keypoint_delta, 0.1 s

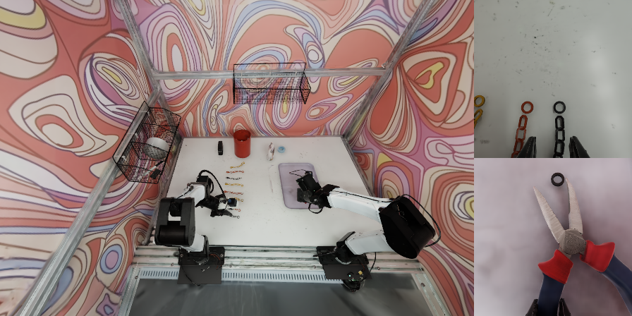R 313 841 427, 8 86 51, 99 -2 -12, 16. L -64 833 340, 69 72 -7, -16 6 -99, 27. Camera 880, -3 78 63, 100 4 0

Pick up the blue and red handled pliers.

R502504505519494507489495509 L500500500500500496501499504
